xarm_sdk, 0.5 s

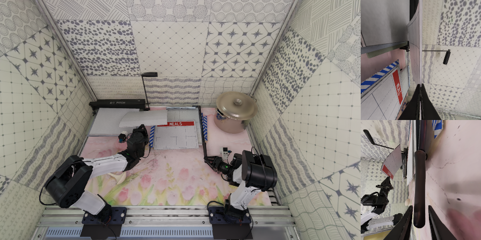R 273 -220 43, 55 79 -27, -1 -31 -95, 32. L 404 153 192, 98 8 -16, 15 4 99, 2. Camera -121 -52 888, 64 -1 -77, 0 -100 1
right.set_servo_cartesian([273.0, -219.8, 42.6, -105.7, -9.6, -32.4])
right.set_gripper_position(291)
left.set_servo_cartesian([404.1, 152.8, 191.9, 99.0, 1.5, 94.7])
left.set_gripper_position(23)

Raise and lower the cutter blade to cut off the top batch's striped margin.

right.set_servo_cartesian([273.2, -219.9, 42.9, -105.6, -9.8, -32.4])
right.set_gripper_position(290)
left.set_servo_cartesian([408.9, 220.1, 200.0, 98.1, 0.9, 93.1])
left.set_gripper_position(0)
